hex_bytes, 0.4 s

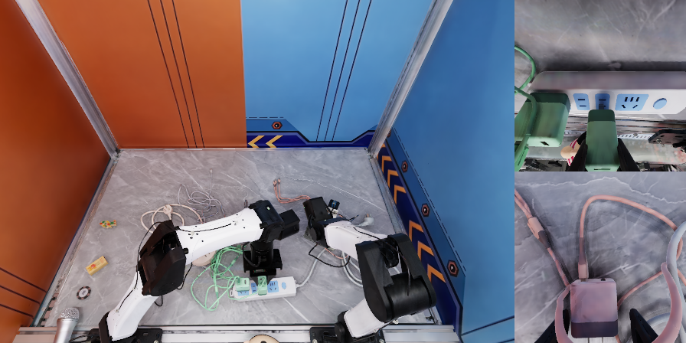R 220 847 438, 23 88 43, 89 -1 -46, 57. L 11 790 267, 1 94 -35, 100 3 9, 25. Camera 875, 0 76 65, 100 0 0

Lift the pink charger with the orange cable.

7FB80A8567F780A80263F803801804800800800D9E
